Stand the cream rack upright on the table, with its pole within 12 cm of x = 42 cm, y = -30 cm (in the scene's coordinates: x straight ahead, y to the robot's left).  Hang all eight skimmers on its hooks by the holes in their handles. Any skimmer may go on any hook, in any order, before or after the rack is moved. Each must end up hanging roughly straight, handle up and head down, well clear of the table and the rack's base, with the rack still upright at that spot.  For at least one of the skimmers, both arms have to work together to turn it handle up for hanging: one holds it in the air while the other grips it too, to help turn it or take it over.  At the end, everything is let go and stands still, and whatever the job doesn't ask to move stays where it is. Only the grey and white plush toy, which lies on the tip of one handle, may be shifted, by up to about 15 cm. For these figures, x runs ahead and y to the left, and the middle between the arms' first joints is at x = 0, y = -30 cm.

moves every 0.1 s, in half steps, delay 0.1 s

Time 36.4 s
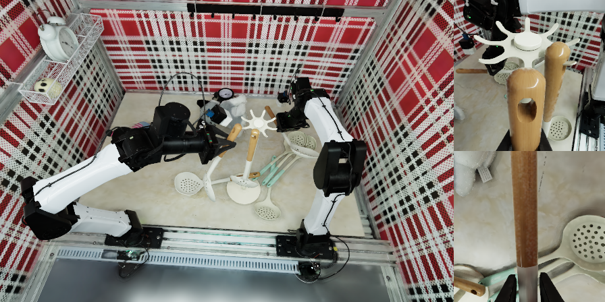C556 R557684398476594526594515530020 L508633343587540528532497405020

L494496498
L486494499502498498490
L482492497
L476490496504496496490
L472490494504496496490
L470492494504496496490
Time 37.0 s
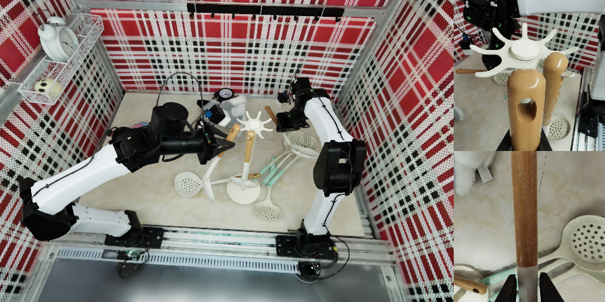C556 R557684398476594526594515530020 L507631342588539529532497405020

L466502494504496496490
L465510492
L457510485500498498490
L455502483500500498490
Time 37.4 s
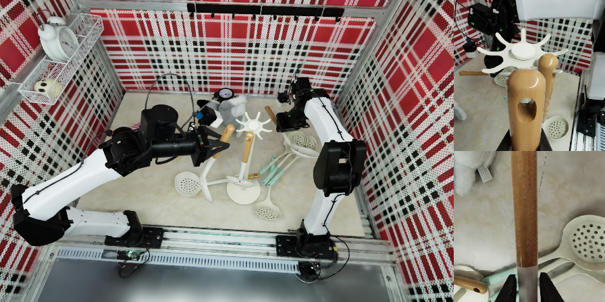C556 R557684398476594526594515530020 L502629339589536529532498405020

L455502481498502500490
L479510489498504502490
L500520498496506504490
L514526505496506504490
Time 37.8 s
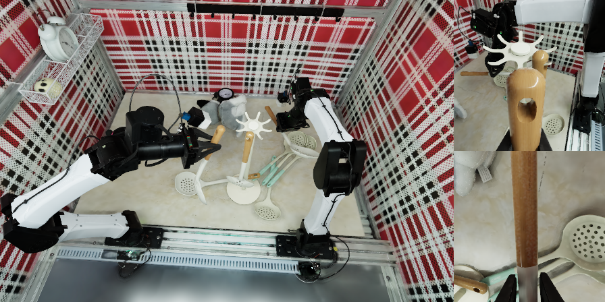C556 R557684398476594526594515530020 L498627337590534527530497405020

L514524507498506504490
L513516511
L511510513
L513506515
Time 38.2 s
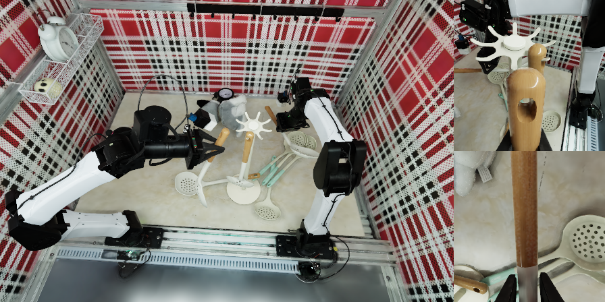C556 R557684398476594526594515530020 L501631338590538523527495404020

L513502515
L507498514
L503494510506498496490
L500492508506498496490
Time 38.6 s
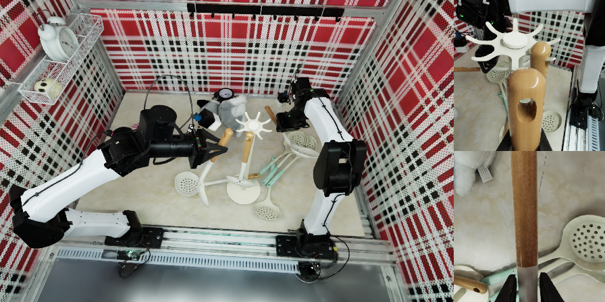C556 R557684398476594526594515530020 L503632338590538523527495404020

L499492508506498496490
L499494508506498496490
L499496508
L498500506
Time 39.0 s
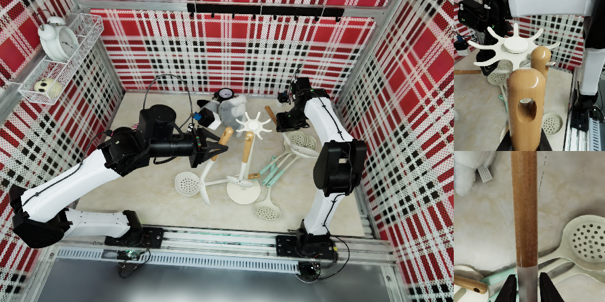C556 R557684398476594526594515530020 L503630339590536524527496404020

L496504502
L496506500
L496504500
hold
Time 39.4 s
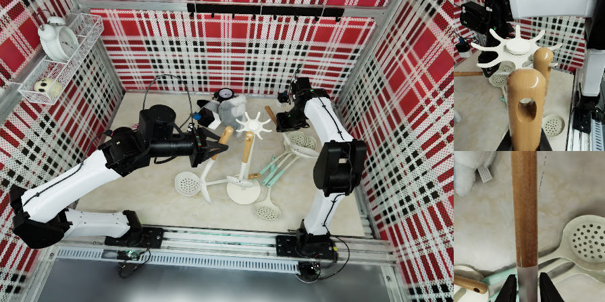C556 R557684398476594526594515530020 L503631339590536524527497404020

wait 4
L506500506
L513500511498500502490
L521502511
L527502510496502504490
